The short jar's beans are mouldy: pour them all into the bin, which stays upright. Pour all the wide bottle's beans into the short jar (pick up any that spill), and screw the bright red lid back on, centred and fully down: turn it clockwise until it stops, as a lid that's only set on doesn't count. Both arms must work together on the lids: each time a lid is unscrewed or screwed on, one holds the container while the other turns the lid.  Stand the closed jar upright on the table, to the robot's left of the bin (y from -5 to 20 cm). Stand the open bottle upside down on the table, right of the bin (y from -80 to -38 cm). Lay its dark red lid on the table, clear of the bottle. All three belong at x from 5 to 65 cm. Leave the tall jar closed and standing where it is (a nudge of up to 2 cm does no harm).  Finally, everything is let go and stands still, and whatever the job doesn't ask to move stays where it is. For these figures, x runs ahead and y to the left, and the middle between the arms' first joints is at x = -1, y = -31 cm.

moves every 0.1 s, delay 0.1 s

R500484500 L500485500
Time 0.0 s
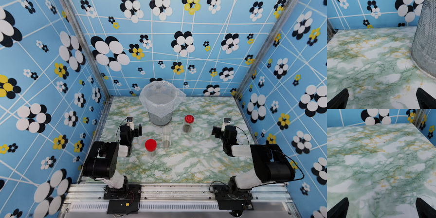C551 R602708379517547587598498482093 L446703383499537593600504499093

R500468501 L500470501
R500447502 L500451502
R500434504 L501440504
R498440500500500501500 L503451499496500500500
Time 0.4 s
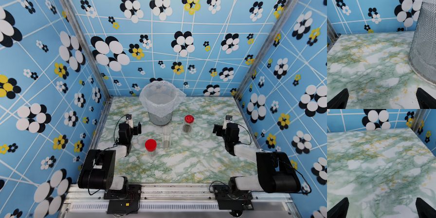C551 R602698380517545587598498482093 L446693383499534594600504499093

R495452494497500503500 L505467494490501500500
R485471490496499509500 L510488487482501499500
R475481489497499515500 L516501482477502499500
R463489489499498522500 L521509476473503499500
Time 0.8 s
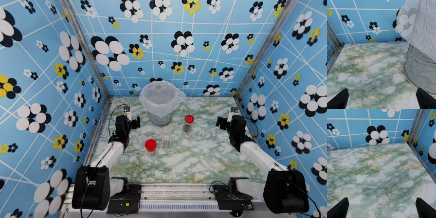C551 R600681380516544589598502481093 L448679383501538592600503498093

R458488490502499526500 L520511473472502499500
R458484490504500528500 L519509468471501500500
R459479491505501530500 L519508465471501500500
R460478490505501530500 L518505462471501500500
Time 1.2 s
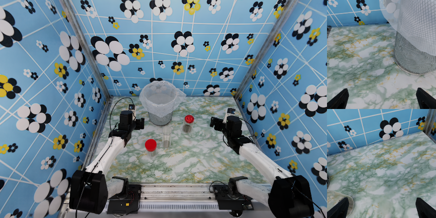C551 R587680376502546589596524485093 L456680376505560580600501492093

R461478490505501531500 L516505460470500501500
R461477489504501531500 L515505456469500502500
R462476489504501531500 L514504452469500503500
R463476488503500531500 L513503449469500503500
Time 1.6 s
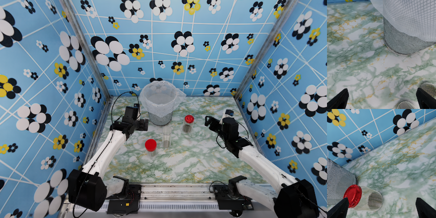C551 R574676373489543590586550487093 L463678367508578562599498489093

R464475488503500531500 L512502448469500504500
R465473488503500532500 L514505451469500504500
R466472488503500531500 L516508453469500504500
R477476492503501524500 L510508463476500503500
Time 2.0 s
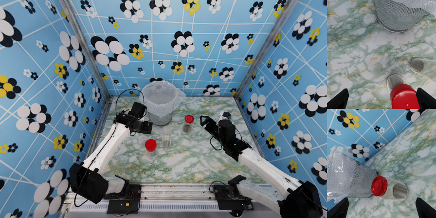C551 R562672368476538589569571488093 L469677356507592539599498487093

R481477493503502522500 L510509468479499504500
R484477493503502520500 L510508472482499504500
R483477493503501519500 L514507476483500503500
R488478494503501516500 L511506480486500502500
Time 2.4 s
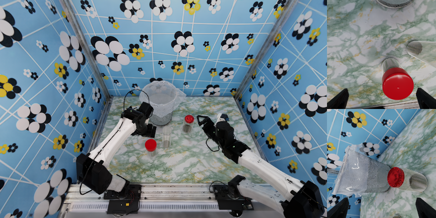C551 R555668365468534588554583488093 L473680348504598521599499486093

R491480496503502514500 L508505483488499502500
R493481497503502512500 L507503485490499502500
R493481497504502511500 L507502487491499502500
R494481497504502510500 L507502488491499502500
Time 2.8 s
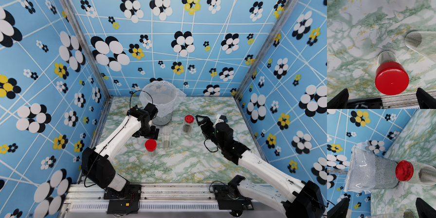C551 R551666364464531588545588487093 L476682345502599511599500485093

R494481497504501510500 L506502488491499502500
R495482497504501509500 L506503488491500502500
R496483498504501508500 L505502488492500502500
R497484498504501506500 L503500490494499502500
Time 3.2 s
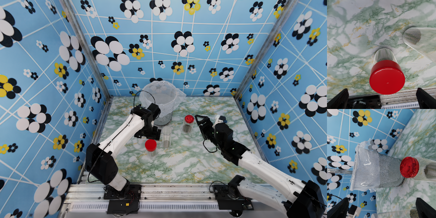C551 R549665363462529588539591487093 L479684344501600506599500485093

R499486499504502505500 L501498492496499502500
R500486500504502504500 L500497493497499501500
R501487500504502504500 L499498494497500501500
R501487500504502503500 L499498494497500501500
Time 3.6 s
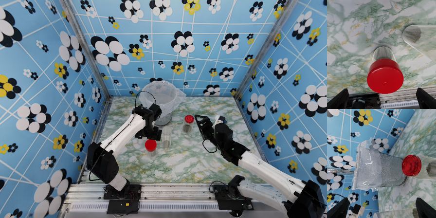C551 R548664362462528588537592487093 L479684343500600504599500485093

R501488500504501503500 L500498494497500501500
R500492500502501502500 L500499496
R500496500 L500500497
hold
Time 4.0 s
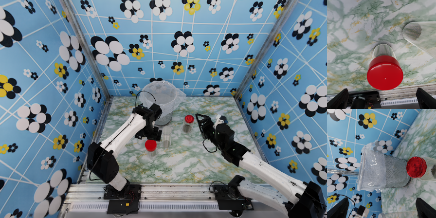C551 R549661362462524589534593489093 L479683342499600502599501485093

hold
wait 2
L502507498
L503513496
L503521494
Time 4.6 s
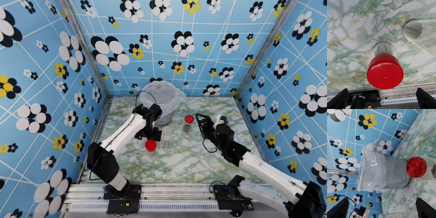C551 R549661362462524589534593489093 L479684341499600501599501485093

L502524494
L502517497
L502512501503499498500
L502511502504499498500
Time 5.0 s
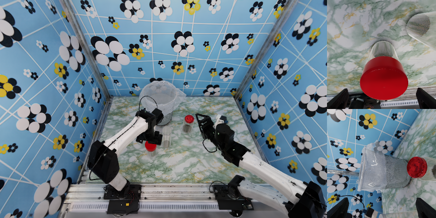C551 R549661362462524589534594489093 L480691339498600498599502485093

L501512500503500498500
L501510500503500498500
L501508501503500498500
L501507501503500498500
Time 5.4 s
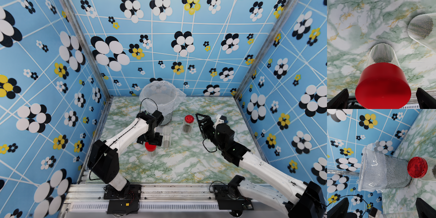C551 R549661362462524589534594489093 L480694339498600499599502486093

L500508500
L500508499
L499505499
L499502499
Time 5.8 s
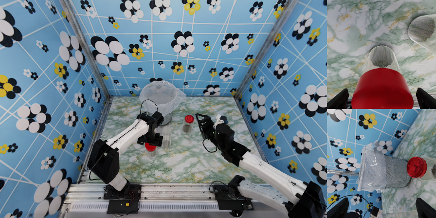C551 R549661362462524589534593489093 L480697339498600500599502486093

hold
hold
L499500498
hold
